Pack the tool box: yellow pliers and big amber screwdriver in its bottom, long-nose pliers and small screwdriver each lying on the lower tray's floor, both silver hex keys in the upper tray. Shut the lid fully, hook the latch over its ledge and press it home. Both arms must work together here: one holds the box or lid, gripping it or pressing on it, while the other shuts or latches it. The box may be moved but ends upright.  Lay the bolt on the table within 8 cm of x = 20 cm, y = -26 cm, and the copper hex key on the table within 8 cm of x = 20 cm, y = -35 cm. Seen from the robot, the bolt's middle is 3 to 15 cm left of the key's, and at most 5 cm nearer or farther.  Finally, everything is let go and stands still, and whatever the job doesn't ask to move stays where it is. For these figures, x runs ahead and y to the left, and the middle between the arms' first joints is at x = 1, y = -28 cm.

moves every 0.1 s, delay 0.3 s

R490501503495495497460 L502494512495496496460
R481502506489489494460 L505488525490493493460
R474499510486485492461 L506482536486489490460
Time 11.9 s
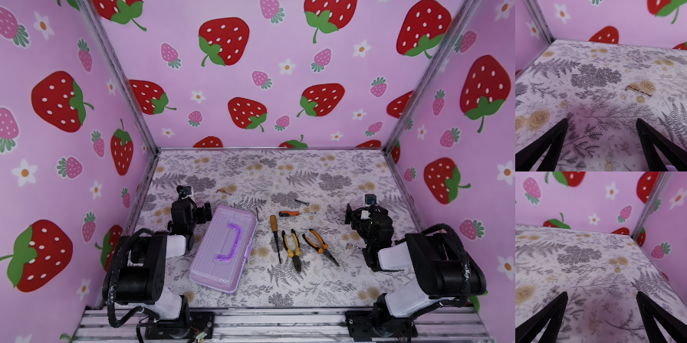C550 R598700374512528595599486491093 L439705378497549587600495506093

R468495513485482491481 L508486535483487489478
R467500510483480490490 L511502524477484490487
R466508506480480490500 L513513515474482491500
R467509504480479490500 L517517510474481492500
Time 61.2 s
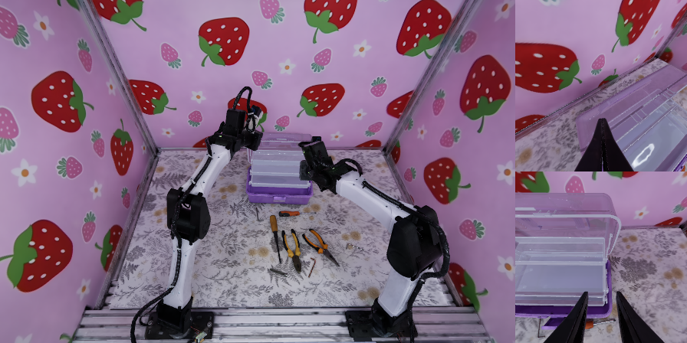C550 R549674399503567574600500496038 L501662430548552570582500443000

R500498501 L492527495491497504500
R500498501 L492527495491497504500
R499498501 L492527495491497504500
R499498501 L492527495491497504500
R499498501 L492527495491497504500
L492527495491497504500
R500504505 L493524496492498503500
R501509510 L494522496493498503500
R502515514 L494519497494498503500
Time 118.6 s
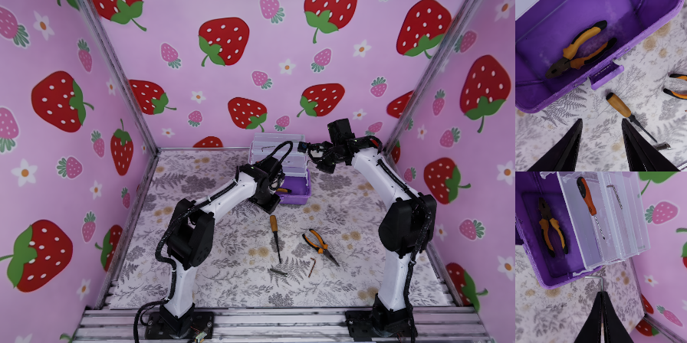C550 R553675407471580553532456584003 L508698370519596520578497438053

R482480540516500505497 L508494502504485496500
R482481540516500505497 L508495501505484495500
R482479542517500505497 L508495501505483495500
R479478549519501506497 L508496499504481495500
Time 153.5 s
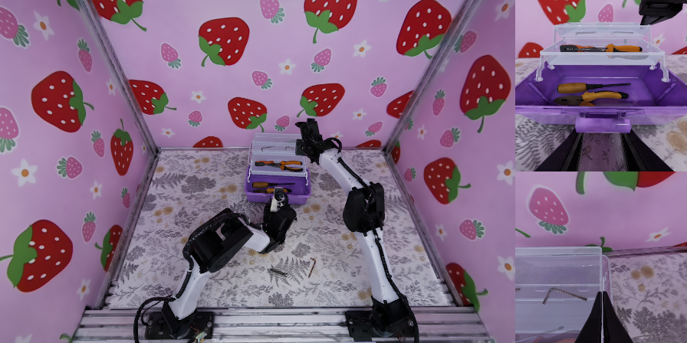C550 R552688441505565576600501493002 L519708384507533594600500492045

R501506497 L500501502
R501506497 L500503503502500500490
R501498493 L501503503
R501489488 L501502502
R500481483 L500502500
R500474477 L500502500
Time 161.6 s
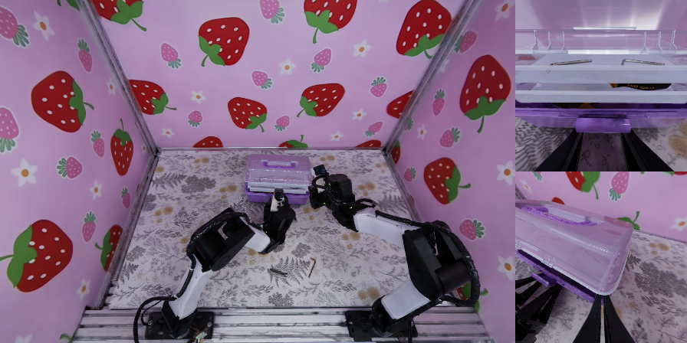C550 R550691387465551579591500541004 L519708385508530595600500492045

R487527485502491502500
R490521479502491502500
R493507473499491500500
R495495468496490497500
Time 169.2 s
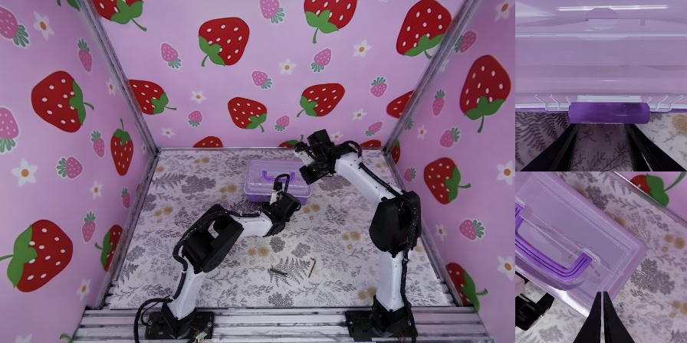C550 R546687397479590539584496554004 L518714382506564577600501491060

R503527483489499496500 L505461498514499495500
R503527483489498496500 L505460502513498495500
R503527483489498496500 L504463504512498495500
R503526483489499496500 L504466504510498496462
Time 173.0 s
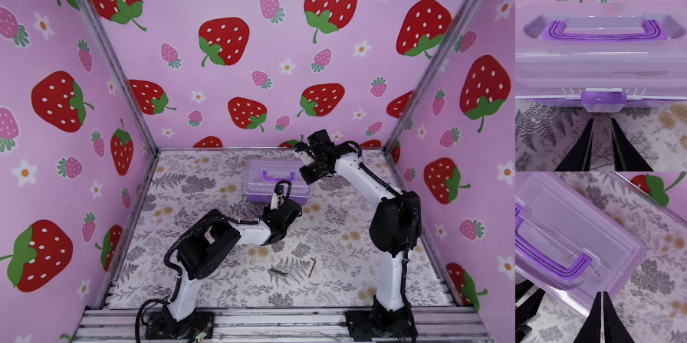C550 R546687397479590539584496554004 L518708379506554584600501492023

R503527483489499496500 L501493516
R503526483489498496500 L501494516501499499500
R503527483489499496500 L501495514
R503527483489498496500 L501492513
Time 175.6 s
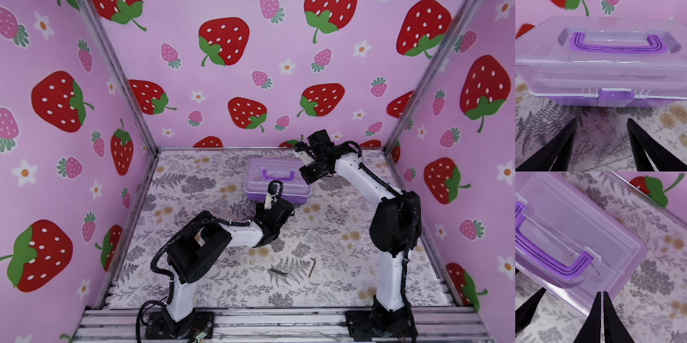C550 R546687397480590539584496554004 L512703378510551586599498490071

R502461495 L481508470490525507500
R509467489499499500540 L481507471491525506500
R516481481497499499540 L485510470490525507500
R520489477496499499540 L487515468489524507500
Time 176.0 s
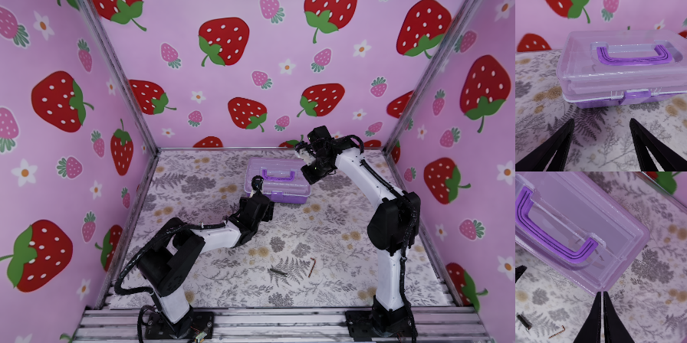C550 R547681393482593532584497554004 L500697378519551584598499478075

R518481479499499500532 L491517467489523507500
R514475487503499502524 L498521468489519506500
R511476490504499502508 L500523468488517505500
R509482491503499502500 L501523469488516505500
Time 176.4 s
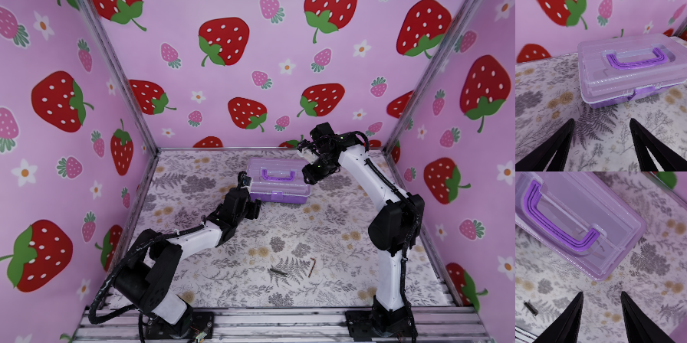C550 R550679388484595527583498555059 L491692377529551581594500466075

R508485492502499502500 L499522470489515504500
R508485493503499502500 L499521470490514504500
R508484493503499502500 L500521470489513504500
R508483493503499502500 L501521470489513504500
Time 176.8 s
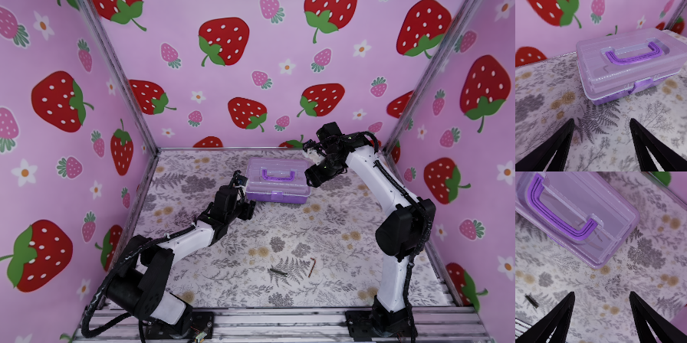C550 R553675385484595528583498555074 L487691376535553577591502458075

R507482495504499503500 L500520471489513503500
R506484496503499503500 L503519472490511502500
R504486497503499503500 L506519473490510502500
R502486499503499503500 L509520473491509502500
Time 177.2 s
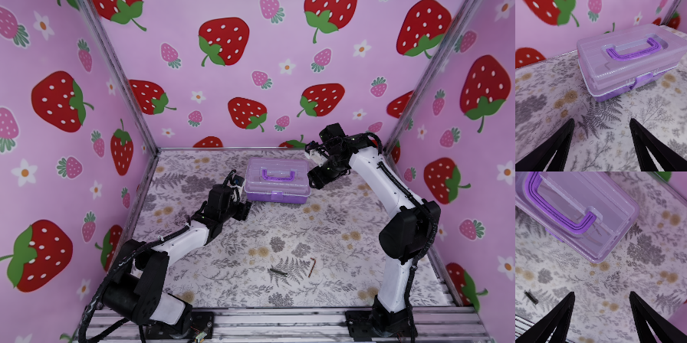C550 R555675383485595527583497555074 L484691375538555575588503453075

R501487499503499502500 L509521473491508502500
R501486500503500502500 L509520474491508502500
R501486499503500502500 L509520474491508501500
R501487500503500502500 L506518478492506501500
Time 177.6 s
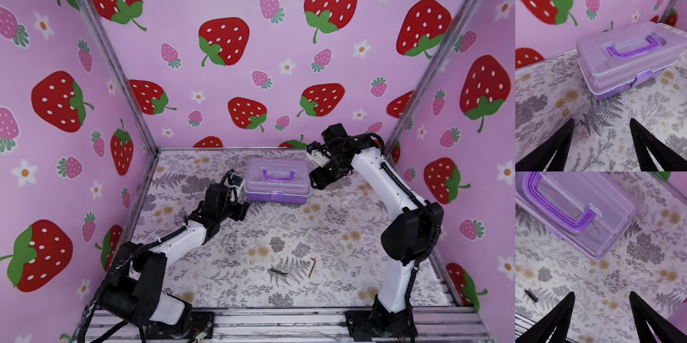C550 R556674382485595527583498555074 L483691375539556573587503451075

R501488500503500502500 L506513484494505501500
R500492501 L505508490496503501500
R499497501 L502503496
R499499502
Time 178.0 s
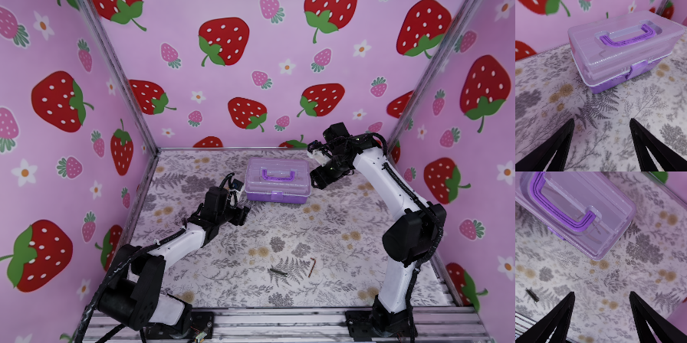C550 R556672382483594529583498555074 L484694370542560569585501447075

R499499502
L500499502
L500499502
R500503500 L499499502
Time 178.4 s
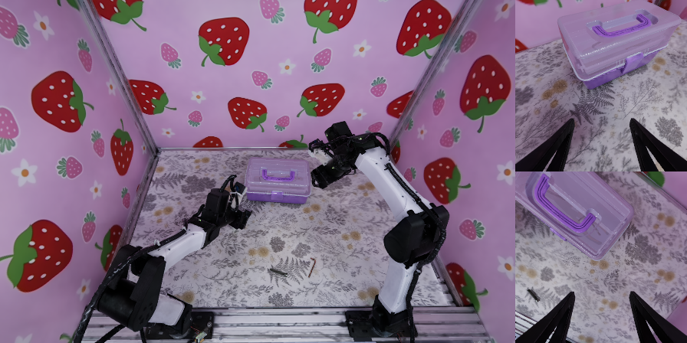C550 R556671382483594530583498555074 L485696368543562566584500445075

R500503500 L499499502
R500503500 L500499502
R500503500
R500503500
R500503500
R500503500
R500503500
R500503500
R500502500
R500502500
R500502500
R500502500
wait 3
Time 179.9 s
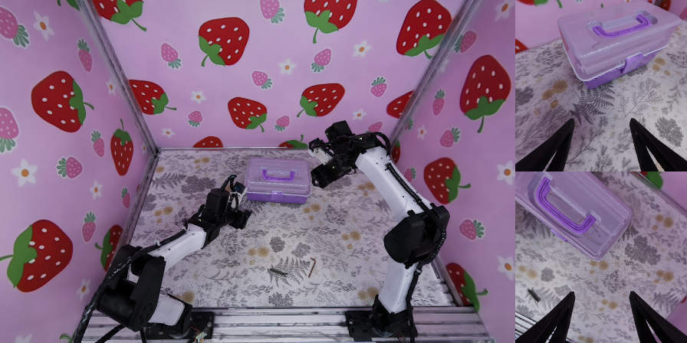C550 R556671382482594530583498555074 L485696368543562566584500445075

hold
hold
hold
hold
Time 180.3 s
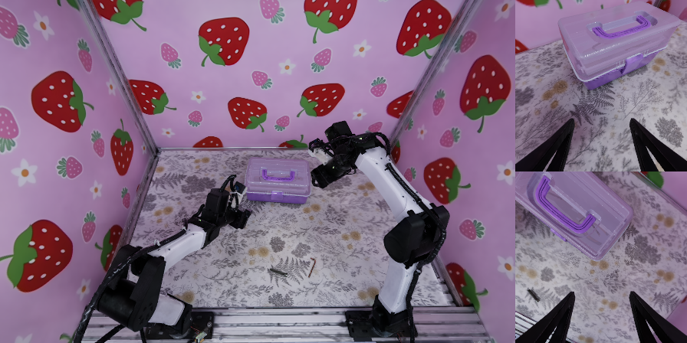C550 R556671382483594530583498555074 L485695369543562566584500445075

hold
hold
hold
hold
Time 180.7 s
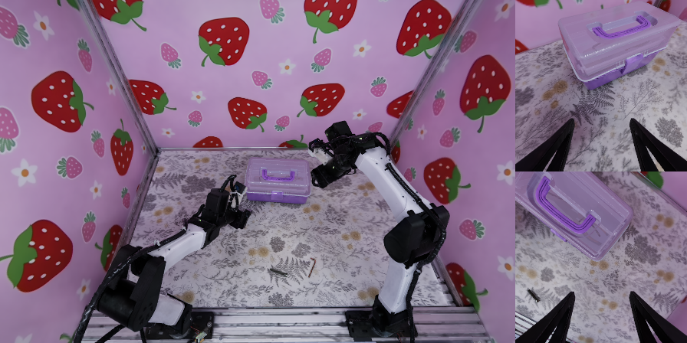C550 R556671382482594530583498555074 L485695369543562566584500445075

done
